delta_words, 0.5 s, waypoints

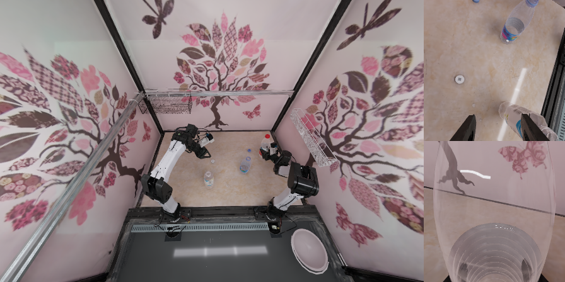R 410 763 554, -34 21 92, 94 -2 35, 59. L -34 632 423, 63 77 10, 44 -24 -87, 46. Camera 894, -1 77 64, 100 1 0

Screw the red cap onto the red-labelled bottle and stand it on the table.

R right 16 down 22 near 5 tipaway 5 ccw 1 tipleft 2 close 11 L up 1 away 1 cw 1 open 1
